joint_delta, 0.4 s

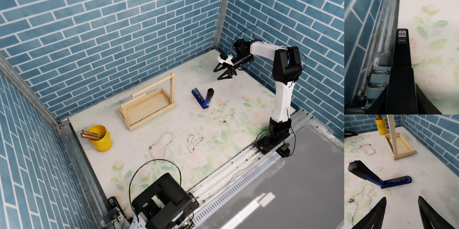R joints -16 117 92 -60 -57 -82, 427 -279 152, 29 79 -53, 94 -35 -1, 60. L joints 98 91 31 -35 44 97, 93 500 13, 70 3 -72, 4 -100 0, 37. Camera -116 403 934, 48 -33 -81, -57 -82 0

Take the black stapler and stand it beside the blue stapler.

R507476471501499496501 L475431519422499483463
